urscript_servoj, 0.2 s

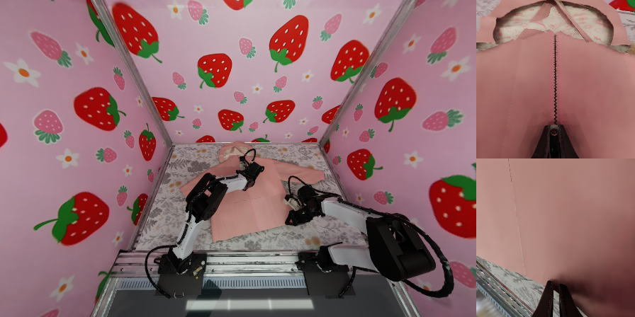R joints 12 80 31 -40 -29 -4, 163 -190 23, -9 48 -87, 24 -84 -48, 8. L joints -42 129 86 -11 -38 -42, 459 34 43, 75 15 -65, 21 -98 1, 11. Camera -52 63 799, 64 0 -77, -1 -100 0
servoj([0.2071, 1.4041, 0.5426, -0.7068, -0.4980, -0.0768]) # right
rq_move(233) # right
servoj([-0.7342, 2.2518, 1.5005, -0.1987, -0.6556, -0.7269]) # left
rq_move(227) # left

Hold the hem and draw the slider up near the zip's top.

servoj([0.2079, 1.4301, 0.5381, -0.6586, -0.4758, -0.0862]) # right
rq_move(237) # right
servoj([-0.6723, 2.3470, 1.6035, -0.1357, -0.6650, -0.6331]) # left
rq_move(255) # left
